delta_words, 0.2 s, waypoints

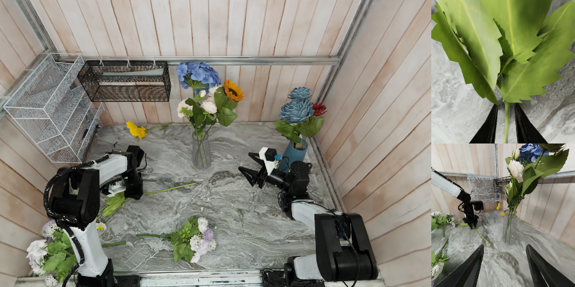R 112 675 465, -83 1 56, 56 2 83, 70. L -328 887 445, -7 100 -3, -23 1 97, 26. Camera 901, 0 77 63, 100 0 0

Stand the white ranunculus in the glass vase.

R right 0 tipaway 0 open 1 L down 1 away 1 tipaway 0 close 26
